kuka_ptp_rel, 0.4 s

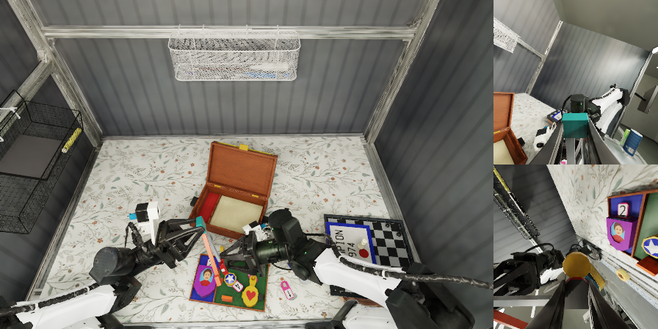R joints 41 72 28 16 -47 92, 158 1 156, -4 95 -32, -39 -31 -87, 33. L joints -38 61 10 77 30 -41, 181 58 295, 31 -87 38, -89 -13 43, 31. Camera -122 -49 882, 63 -1 -77, -2 -100 0

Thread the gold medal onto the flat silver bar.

R: PTP_REL {A1 0.08, A2 -0.39, A3 0.87, A4 -0.30, A5 -0.05, A6 -0.22}
R: GRIP(0.0)
L: GRIP(0.0)
